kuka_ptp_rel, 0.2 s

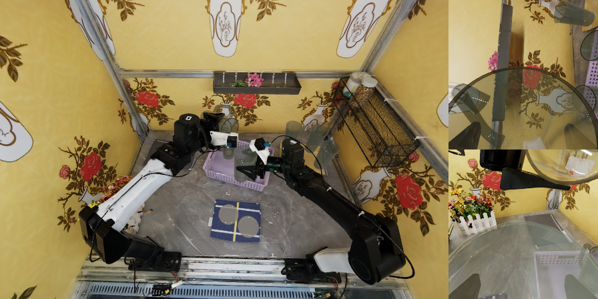R joints 25 80 58 5 -49 -12, 312 -24 291, 25 95 -20, 96 -26 -2, 80. L joints -32 82 82 -14 3 79, 395 59 389, 80 -55 -24, -31 -3 -95, 79. Camera -120 16 883, 63 4 -78, 6 -100 -1

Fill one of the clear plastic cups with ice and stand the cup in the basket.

R: GRIP(79.1)
L: GRIP(66.7)
